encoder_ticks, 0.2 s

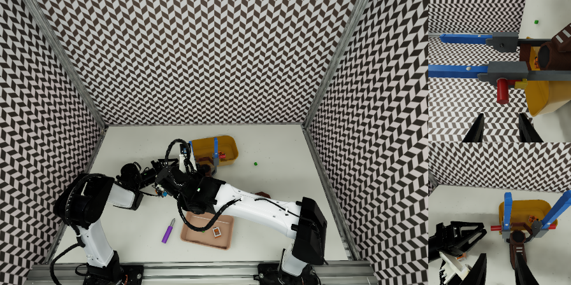R joints 65 95 85 -33 50 36, 291 33 275, 88 11 -46, 12 -99 0, 28. L joints -11 108 33 76 48 91, 379 104 152, 52 -85 0, 0 0 -100, 37. Camera -114 -56 892, 63 0 -77, -1 -100 -1
2793,3126,3012,1667,2622,2463,28,1926,3276,2421,2907,2589,3080,37

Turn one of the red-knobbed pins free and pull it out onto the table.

2793,3126,3012,1667,2622,2463,28,1899,3287,2430,2912,2556,3082,36
